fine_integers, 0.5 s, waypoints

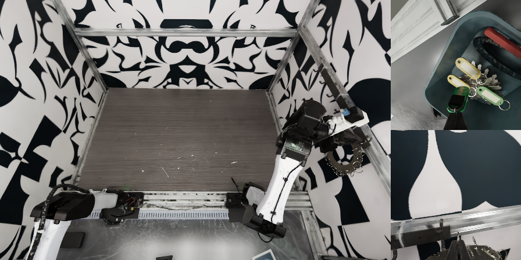R 78 -519 489, -23 -97 0, -97 23 2, 1. L -371 288 152, -15 -34 -93, 47 80 -37, 2. Camera -189 -33 964, 53 -2 -85, 0 -100 2
7815,-51890,48889,10515,-13014,10220,147,-37142,28799,15185,-7796,-29286,5775,157

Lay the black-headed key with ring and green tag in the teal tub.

8593,-55368,48904,10310,-13079,10060,0,-35258,27494,11669,-7450,-29048,7076,0
